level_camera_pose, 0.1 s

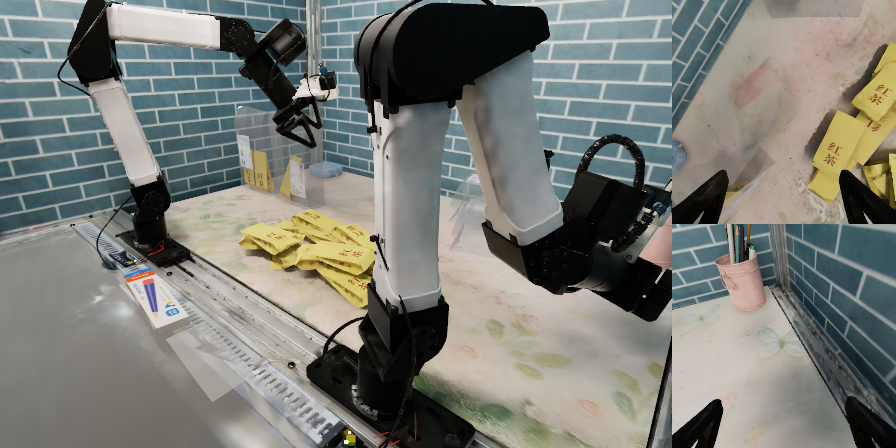R 412 281 489, 80 37 48, 48 10 -87, 92. L -48 153 887, 59 79 18, -13 31 -94, 86. Camera 377, 0 39 92, 100 0 0
R603570372580537548548510413092 L488538472559579518487531406086

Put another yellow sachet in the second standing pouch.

R603570372580537548548509413092 L488546469548587513474528408090
